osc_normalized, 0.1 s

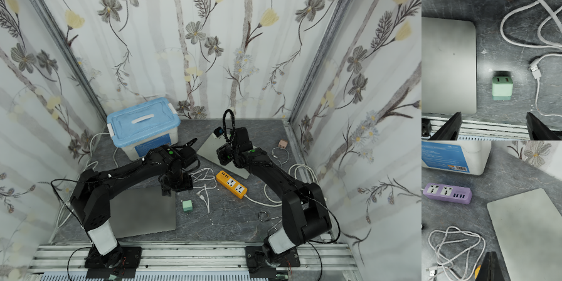R 389 -107 171, 56 49 -67, 65 -76 -1, 0. L 223 62 108, -8 -4 -100, 21 -98 2, 72. Camera -127 -68 887, 63 0 -78, 0 -100 0

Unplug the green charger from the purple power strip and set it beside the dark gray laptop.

[0.000, 0.000, 0.000, 0.000, 0.000, 0.000, 1.00, 0.027, 0.066, 0.029, 0.000, 0.000, 0.000, -0.53]
